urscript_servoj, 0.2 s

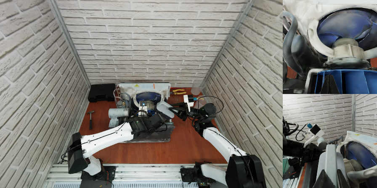R joints 5 71 40 46 -73 21, 285 -119 316, 21 97 8, 97 -20 -14, 16. L joints -63 89 81 -52 -55 -52, 279 49 252, 86 10 -51, 9 -99 -4, 0. Camera -95 53 861, 66 0 -75, 2 -100 2
servoj([0.0954, 1.2412, 0.6925, 0.8037, -1.2678, 0.3699]) # right
rq_move(209) # right
servoj([-1.1002, 1.5548, 1.4153, -0.9084, -0.9540, -0.9160]) # left
rq_move(255) # left

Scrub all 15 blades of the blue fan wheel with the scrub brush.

servoj([0.1009, 1.2775, 0.6836, 0.8706, -1.2670, 0.4007]) # right
rq_move(255) # right
servoj([-1.1001, 1.5294, 1.3922, -0.8956, -0.8597, -0.8783]) # left
